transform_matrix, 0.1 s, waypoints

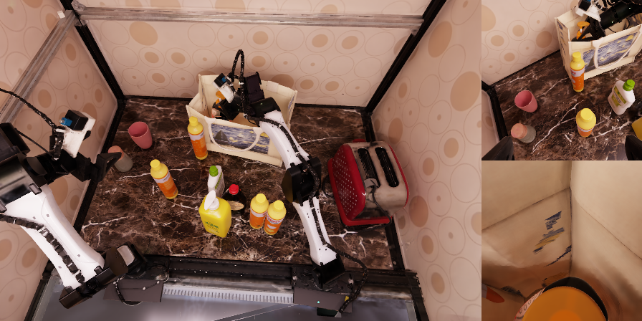R 553 71 216, 46 72 -52, 85 -53 1, 34. L 218 316 427, 77 -35 -52, -49 -86 -15, 95. Camera -119 -42 977, 50 3 -87, 6 -100 0
right matrix: 0.274 0.845 0.458 0.553 0.447 -0.534 0.718 0.071 0.852 0.008 -0.524 0.216; gripper: 0.034
left matrix: 0.399 -0.492 0.774 0.218 -0.371 -0.858 -0.354 0.316 0.839 -0.146 -0.525 0.427; gripper: 0.095

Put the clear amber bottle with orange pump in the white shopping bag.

right matrix: 0.288 0.846 0.449 0.550 0.464 -0.533 0.707 0.068 0.838 0.004 -0.546 0.212; gripper: 0.000
left matrix: 0.408 -0.494 0.768 0.218 -0.372 -0.858 -0.355 0.316 0.834 -0.141 -0.534 0.427
